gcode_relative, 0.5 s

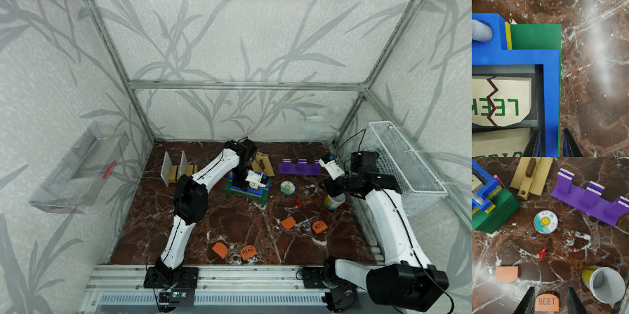R 291 -294 232, 51 24 -82, 44 -90 1, 29. L 336 15 127, -10 -21 -97, -96 29 3, 21. Camera -115 62 886, 64 -1 -77, 0 -100 1

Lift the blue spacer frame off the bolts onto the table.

T1 G91 G1 X0.0 Y0.0 Z0.0 A0.0 B0.0 C0.0 S29.8
T2 G91 G1 X-0.2 Y0.3 Z-15.6 A0.1 B0.0 C-0.1 S20.5
